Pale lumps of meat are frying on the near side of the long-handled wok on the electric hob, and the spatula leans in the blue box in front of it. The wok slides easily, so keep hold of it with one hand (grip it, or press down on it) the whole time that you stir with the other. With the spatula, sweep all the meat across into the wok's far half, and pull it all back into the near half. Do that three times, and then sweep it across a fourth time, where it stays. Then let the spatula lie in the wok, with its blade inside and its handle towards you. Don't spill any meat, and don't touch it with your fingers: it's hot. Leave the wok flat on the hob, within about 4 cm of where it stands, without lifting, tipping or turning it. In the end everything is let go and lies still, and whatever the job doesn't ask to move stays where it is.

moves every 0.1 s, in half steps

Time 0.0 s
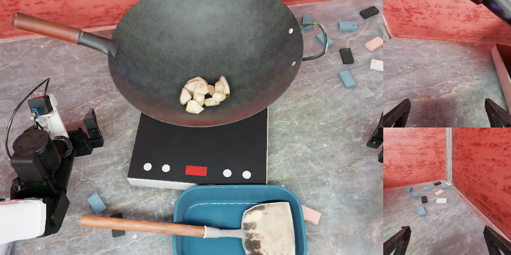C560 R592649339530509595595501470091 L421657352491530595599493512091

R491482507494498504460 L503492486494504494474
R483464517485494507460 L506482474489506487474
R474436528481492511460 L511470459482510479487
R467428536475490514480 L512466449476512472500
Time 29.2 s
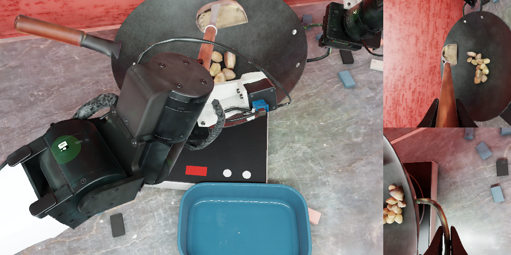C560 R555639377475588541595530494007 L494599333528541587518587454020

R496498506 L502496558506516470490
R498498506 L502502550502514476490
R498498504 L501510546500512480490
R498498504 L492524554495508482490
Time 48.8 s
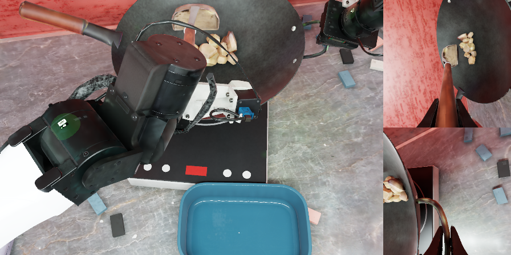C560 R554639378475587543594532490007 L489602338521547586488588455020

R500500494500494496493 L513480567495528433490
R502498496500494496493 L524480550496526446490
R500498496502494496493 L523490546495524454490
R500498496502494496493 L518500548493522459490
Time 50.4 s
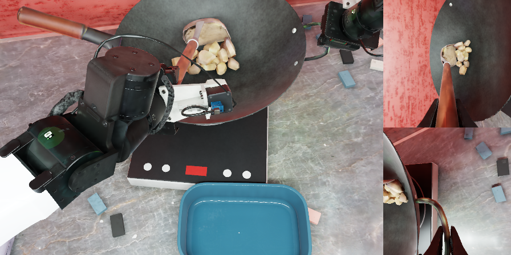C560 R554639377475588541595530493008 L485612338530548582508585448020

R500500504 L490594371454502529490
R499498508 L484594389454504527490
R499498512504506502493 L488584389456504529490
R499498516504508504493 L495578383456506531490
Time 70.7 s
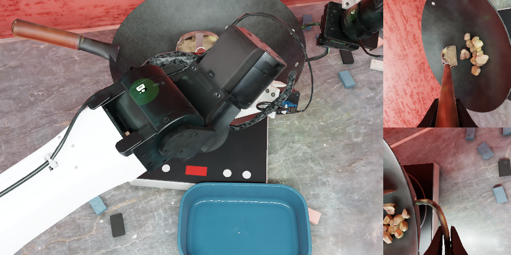C560 R554639377474587542595531493008 L499608336507561579487579440020

L495546454472506496490
L493546431468506502490
L495550403459508507490
L495556383451510510490
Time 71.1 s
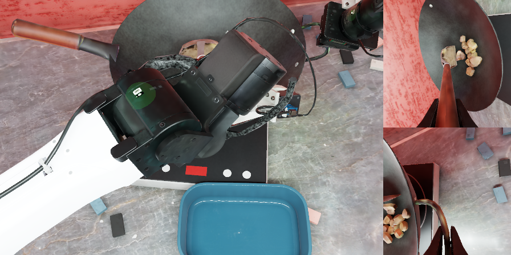C560 R554639377474587542595531493008 L499609333508563577491577437020

L492554395453510511490
L492546393449510508490
L497540381445514506490
L496544389447514508490
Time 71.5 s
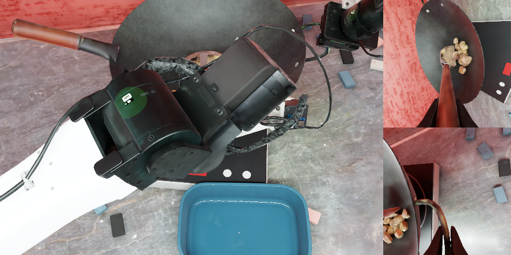C560 R554639377474587542595531493008 L500604324511567573495574433020

L505550404455516509490
L510556419461518509490
L504538450477512512490
L496516478493508514490
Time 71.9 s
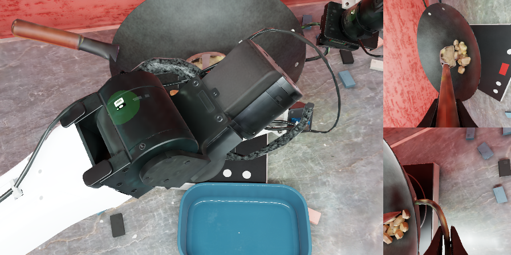C560 R554639377474587542595531493008 L500602322511567573496574433020

L488476469509502513490
L479442458523498512490
L480442448521502510490
L475456456518502503490
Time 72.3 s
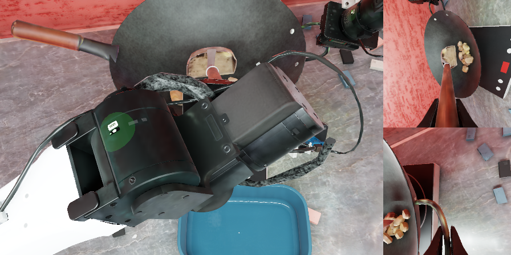C560 R554638377474587542595531494008 L502596315513562577492579439019

L469474466514500503490
L468482472510498503490
L474490474510500503490
L482496477508502503490
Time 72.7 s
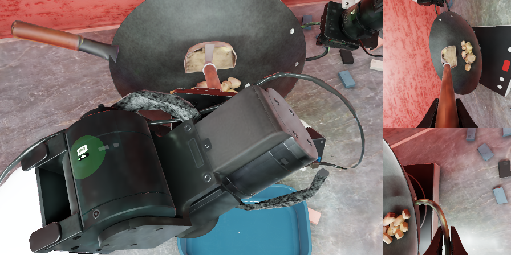C560 R554638377474587542595531494008 L500592312515558580493581442019

L482500477506502504490
L485494481506500500490
L485492481506500498490
L485494485
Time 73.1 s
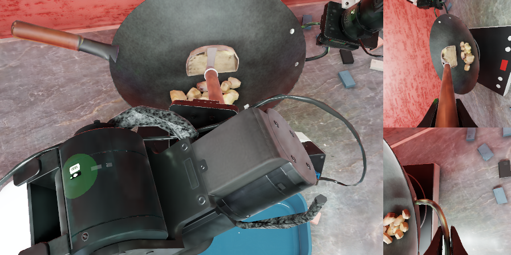C560 R554638377474587542595531494008 L500592308517557580492582443019

L483496491
L484496495
L484498497
L484498495
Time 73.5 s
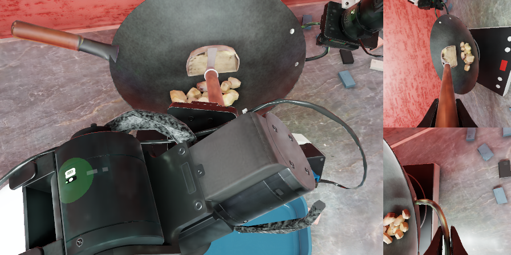C560 R554638377474587542595531494008 L500592308517557581492582444019

L484498495
L486498497
L490500499
L494502500
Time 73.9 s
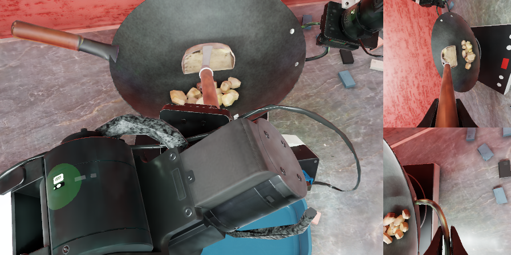C560 R554638377474587542595531494008 L498591307516555582492583445019

L498504500
L500504500
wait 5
L498500472499498486490
L494498445498494468490
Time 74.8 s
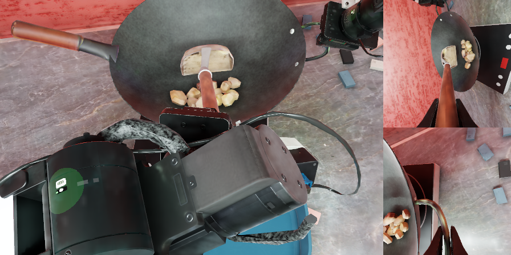C560 R554638377474587542595531494008 L498592305517555581493583445019

L480492424493496453490
L466480423488496443490
L481486438482492448490
L506502450475488456490
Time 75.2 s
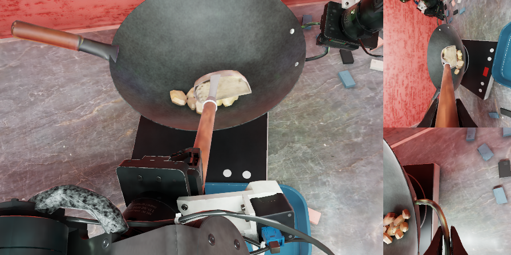C560 R554638377474587542595531494008 L494590292530554579512580441019

L530534478471500480490
L536556497468512498490
L537560521480516504490
L537558543492512505490
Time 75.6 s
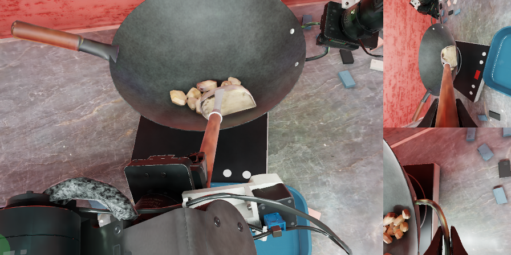C560 R554638377474587542595531494008 L495595294530559575516575435019

L536560549495512508490
L534558555497512508490
L530556560499512508490
L525548546499512508490
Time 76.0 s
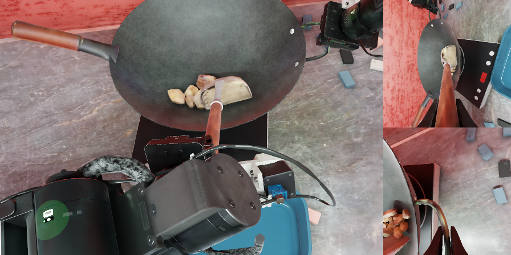C560 R554638377474587542595531494008 L497603303528558576513576437019

L518546556501508512490
L511546565503506516490
L506554583505502518490
L502552574504500520490
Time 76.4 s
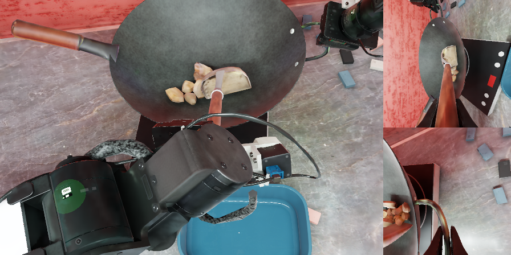C560 R554638377475587542595531493008 L498607312528557577511578439019

L498542586506496521490
L491530598510492521490
L483524617513486519490
L483520599513486519490
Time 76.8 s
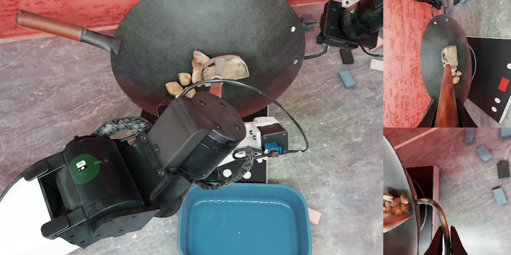C560 R554638378475586544595531491007 L498609321527556578509580440019

R500500494 L473508586515486519490
R499500490498492498493 L464494576515486519490
R497500490498488498493 L459480539514498525490
R497500490498488498493 L457468507516508529490
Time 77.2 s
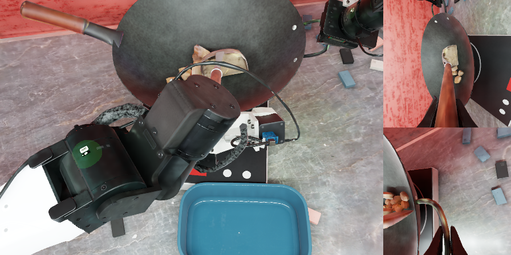C560 R554638379476586544594532489007 L498609324527556578503581441019

R497500490498488498493 L456464493516510529490
R497500490498488498493 L446452474518512531490
R497500490498490498493 L441444457518512531490
R497500490498490498493 L444440444516514529490
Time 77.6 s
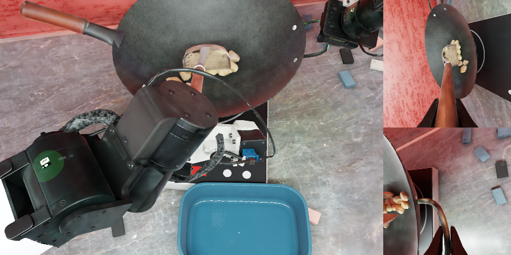C560 R554638379476586544594532489007 L490604319523555580488583446019

R497500490498490498493 L463452455510514521490
R497500490498490498493 L468456451507514517490
R497502492498490498493 L464456447503516512490
R497502492498490498493 L457454435501518512490
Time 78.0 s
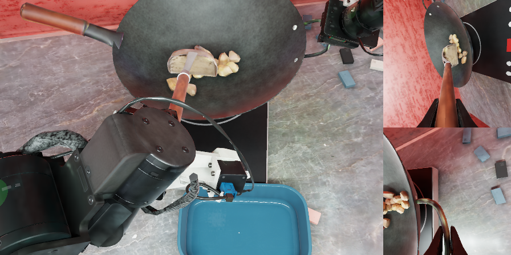C560 R554638378476587544594531490007 L484599311523556580475583450019

R497504492498492498493 L466456449502514506490
R496504494498492500493 L462468449502514504490
R496506494498492500493 L456484447500514506490
R496506494498494500493 L449494434497518508490
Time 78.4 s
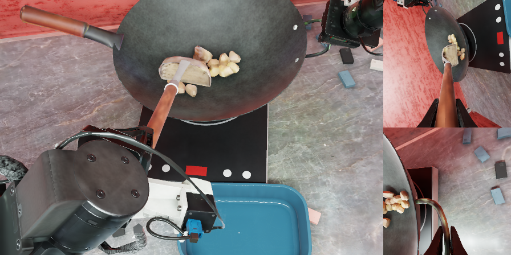C560 R555638378476587544595531490007 L477594301529555578469583453019

R494506494498494500493 L460498449498514506490
R494506494498494500493 L455500453494516504490
R494506494 L453502452490518501490
R494506494 L448498444488524499490
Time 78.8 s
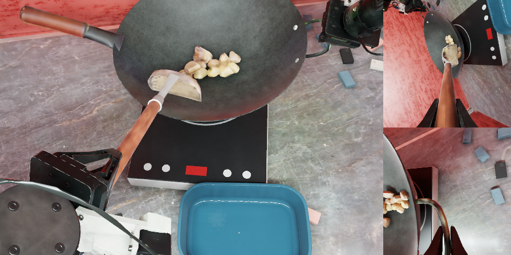C560 R555638378476587544595531491007 L469592293534556575465582455019

R494506494 L462492447478530494490
R494506494 L477488458471532490490
R494506494 L503514488470522494490
R494506494 L521548508470516500490
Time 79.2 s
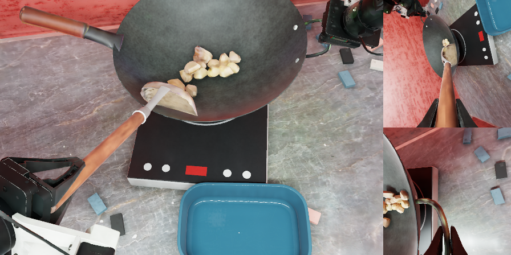C560 R555638378476587544595531491007 L461590291541559569469581450019

R494506494 L534564505474516504490
R494506496 L549570516483508509490
R494506494 L558570522491500511490
R494506496 L552562522493496512490
